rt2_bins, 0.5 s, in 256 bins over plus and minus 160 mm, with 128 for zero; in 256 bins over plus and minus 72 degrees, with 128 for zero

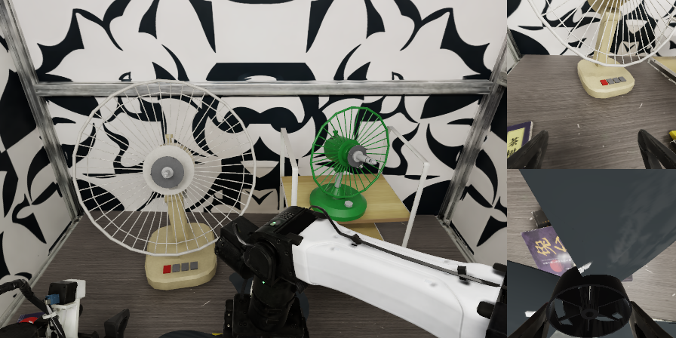R 260 -6 142, 2 12 -99, 2 -99 -12, 77. L 335 288 121, 94 -17 -28, -16 -98 7, 90. Camera -52 6 671, 85 0 -52, 0 -100 0

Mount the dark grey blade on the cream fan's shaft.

0 109 99 176 153 129 131 72 102 83 170 136 105 100 0
